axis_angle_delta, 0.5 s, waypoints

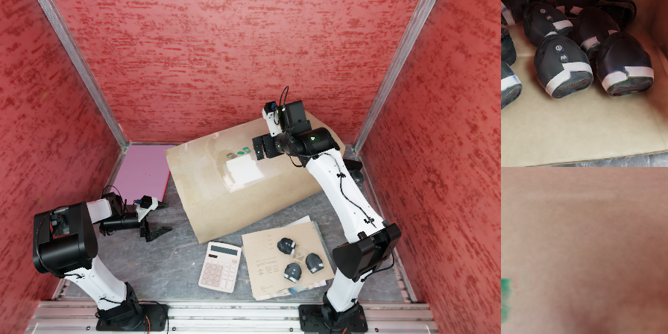R 426 -109 338, 68 31 -66, 41 -91 0, 90. L 295 246 90, 30 -89 -35, -95 -32 2, 90. Camera -122 -45 878, 64 -1 -77, 0 -100 1

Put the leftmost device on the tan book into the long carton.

done
